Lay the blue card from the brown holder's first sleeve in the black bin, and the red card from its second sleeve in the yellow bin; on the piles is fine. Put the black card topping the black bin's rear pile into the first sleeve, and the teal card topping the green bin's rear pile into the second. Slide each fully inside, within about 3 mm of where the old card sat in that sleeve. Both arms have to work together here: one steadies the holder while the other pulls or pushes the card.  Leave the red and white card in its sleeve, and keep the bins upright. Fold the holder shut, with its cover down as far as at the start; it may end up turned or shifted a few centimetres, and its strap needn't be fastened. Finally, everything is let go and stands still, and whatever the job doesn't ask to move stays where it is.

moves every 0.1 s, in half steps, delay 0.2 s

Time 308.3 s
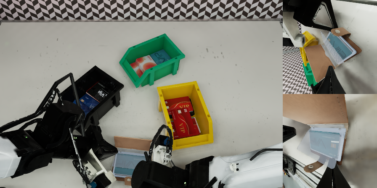C554 R493678305457582538589546503000 L477668322571567522441573466000

R506504499 L504502540498498511500
R506504501 L504506549497496515500
R506504501 L501512547499496515500
R506504501 L497516538499498515500
R504504499 L493522529499498513500
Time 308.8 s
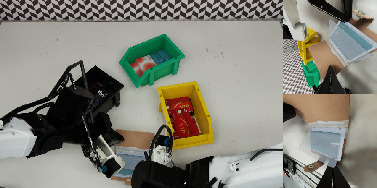C554 R493678305457582538589546503000 L481667330567571522439570463000

R506504499 L493522529499498513500
R504504499 L494522526499496513500
R506504499 L494522524499496513500
R506504501 L493524520499496513500
R504504501 L494526518497494513500
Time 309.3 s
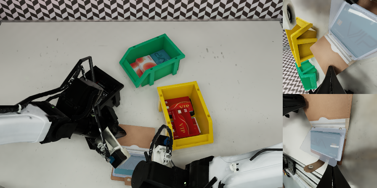C554 R493678305457582538589546503000 L481671336561576522434564460000

R504502501 L493524514499496513500
R504502499 L494520510498498511500
R506504499 L493518506498498509500
R504502499 L493520504498500507500
R504504499 L494514501498500507500
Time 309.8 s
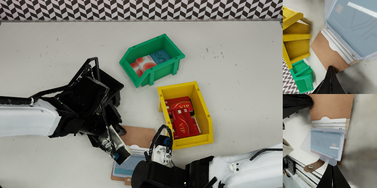C554 R493678305457582538589546503000 L481676339555581522431559457000

R504504499 L496514499
R504504499 L498514499
R506504501 L497518497
R504504501 L497524495
R504502501 L497524495
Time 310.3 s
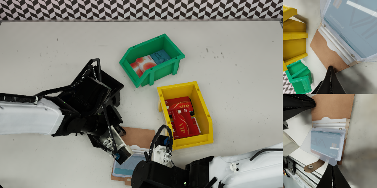C554 R493678305457582538589545503000 L481677339553582522430557456000

R504502499 L494524493
R504504499 L492524492
R504504499 L491524490
R504504499 L489524490
R504502499 L489524490
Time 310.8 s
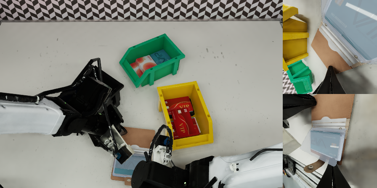C554 R493678305457582538589545503000 L482677340554581523431558457000

R504502499 L489524488
R504504499 L489524488
R504508501 L489524488
R504514501 L489524488
R502512501 L483524490497498505500
R500512502500498498500 L475524492497496505500
R497512505 L469524493497492505500
R496512507500494498500 L466524494497490505500
R496512507 L467524492495492505500
R492512510500494498500 L461524493494490508500
R491512513 L455524494494488508500
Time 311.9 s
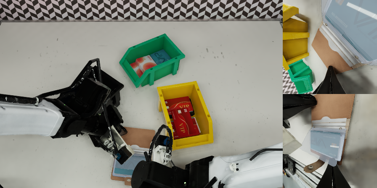C554 R493678305457582538589545503000 L482677340555580524432560457000

R491512513500496500500 L455524492494488508500
R487508515500494502500 L451524493494486510500
R484508518500494502500 L451524493494484510500
R484508518 L453524493495486512500
R486508518 L456524490494488510500
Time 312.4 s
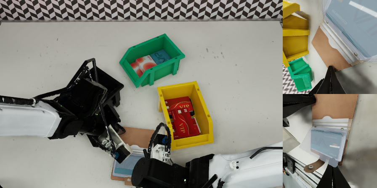C554 R493678305456583536589545506000 L480677341556579526435561455000

R487508515 L462524489494492510500
R489508515 L464524488492492510500
R489508515 L464524488492494510500
R489508515 L466524488492494510500
R489508515 L468524487492494510500
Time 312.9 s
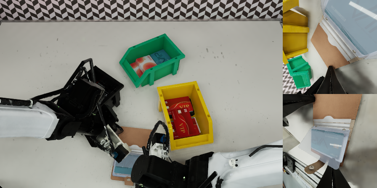C554 R492678306456583534589545507000 L479677341555579527436561453000

R489508515 L476522487494496510500
R489508515 L485520487494498508500
R489508515 L493514489495500505500
R489506515 L501504494
R489508515 L501506494
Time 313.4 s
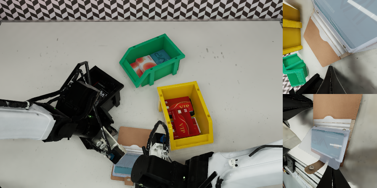C554 R492678306456583534589545507000 L474679341551581528435558450000

R492506510 L500488492
R496502507 L500470490
R499500502500500502500 L499452488
R502502500500500498500 L506438492501502498500
R503496497 L520414507502500500500
R503490497 L529394520499498502500
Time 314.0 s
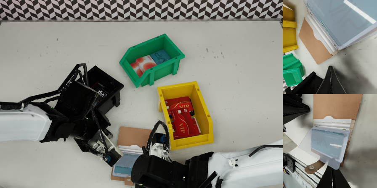C554 R492678306456583534589545507000 L470679337546585525433552447000

R505482495 L533386525496496507500
R505476495 L528390514490494511500
R511466487 L510416524485494516500
R509456479 L496436542480492519500
R500456482504502507500 L497462538483496514500
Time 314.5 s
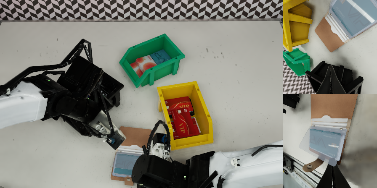C554 R494678305459585533591542506000 L472662341537589525432545442000

R486442485506504517500 L491462547485496514500
R477430489508504523500 L490456552485498516500
R470430495509506527500 L502456551492500510500
R471418499511506528500 L500452558492500510500
R473406498511506528500 L493454555487500513500
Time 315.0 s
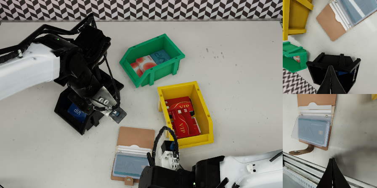C554 R502677298467590529594532507000 L468656351521597515432526432000

R468408504511506528500 L498458550490500511500
R467396502511506530500 L494474553488498511500
R469390499509506529500 L490490546483500516500
R465402500509504531500 L489498564482498519500
R459418508509506531500 L485502567482496521500
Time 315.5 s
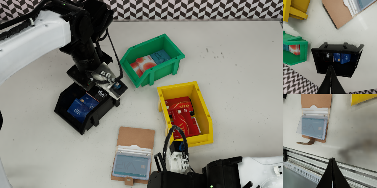C554 R507671295468590530595531507000 L464651362509599508433512427000

R458438512509506529500 L489496540487498513500
R451442512509504529500 L499508515493502506500
R446440513509504531500 L507516496496504499500
R441438512510504533500 L515526501499506496500
R445444511508504531500 L518518508502506493500
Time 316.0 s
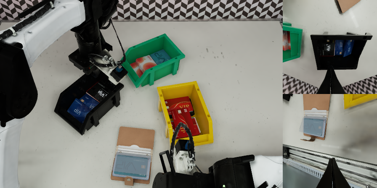C554 R509667294469590530595530506000 L460654372496600498436496423000

R457458508506502525500 L525516517508506490500
R472476505502502518500 L526514521510506489500
R482488502500500510500 L525516519508506490500
R490494500499500506500 L526512521509506487500
R494498499 L526510523509506487500
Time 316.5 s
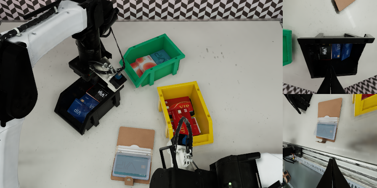C554 R503660296459585534591541506000 L458659370493600495437492423000

L526512521507506488500
L526508521509504487500
L526504521507504488500
L527500516507506488500
L527494518507506488500
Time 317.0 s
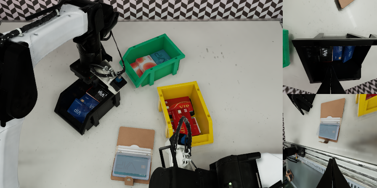C554 R501659296457584535590543506000 L458662370493600495436492423000

L527494518507506488500
L527494516507506488500
L527494516507506488500
L524494515506504490500
L521494509504504491500
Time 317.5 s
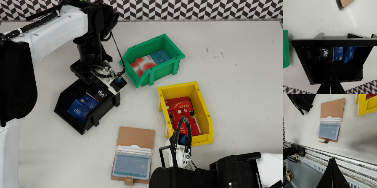C554 R501659296457584535590543506000 L459663371494600497436494423000

L516494506502502493500
L512494505
L507496504
hold
hold
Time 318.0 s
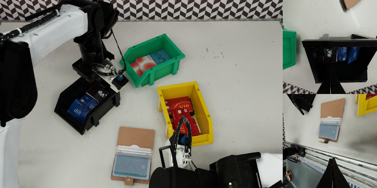C554 R501659296457584535590543506000 L461662373498600499435498424000

L498504499
L498504499
L498504499
L500504498
L500502498
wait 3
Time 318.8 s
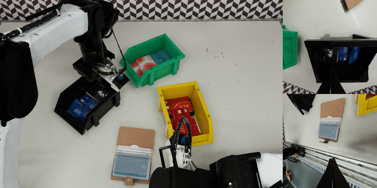C554 R501659296457584534590543506000 L461662373499600499435498424000

R485512522498502490500 L503510495497500497500
R470522544493504481500 L508520492494500493500
R455530562492506475500 L512528489493500487500
R451530561490502476500 L513538487490500486500
R466518537494496483500 L512532489493500489500
R475520523496492491500 L509530496496500491500
R483524514499492494500 L506530499499500494500
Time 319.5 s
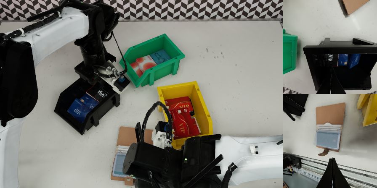C554 R495664306471590533595532497000 L463665371503600496435499424000

R480532519499494496500 L504538499
R475530525 L501540498
R474518521 L502532500
R477512514503494505500 L500522498
R481514507503494505500 L500512498
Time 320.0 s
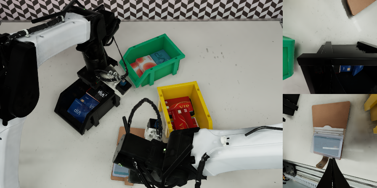C554 R493670309475592530596526498000 L464670371505600495435500424000

R485520506 L499510496
R493526504 L499510494
R500530502 L499510494
R504530501 L497508495
R505528503 L498504499
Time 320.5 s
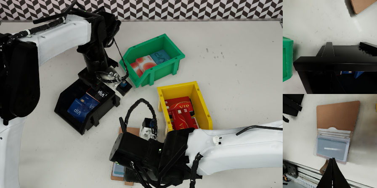C554 R490672311472591531595530500000 L465671372506600495435500424000

R503528503
R505528503
R504524501
R506520501
R506518501
